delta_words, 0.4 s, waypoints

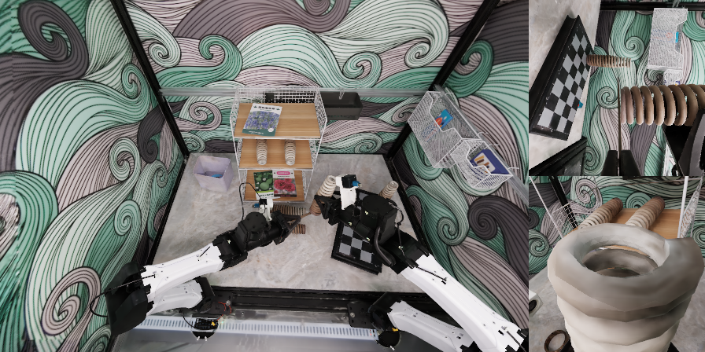R 176 578 369, -52 28 81, 86 20 48, 47. L 93 646 322, 85 22 48, 18 -98 12, 3. Camera 897, -2 79 62, 100 2 0

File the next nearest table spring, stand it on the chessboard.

R left 1 up 2 tipaway 0 close 25 L right 41 down 3 away 23 tipright 1 close 3
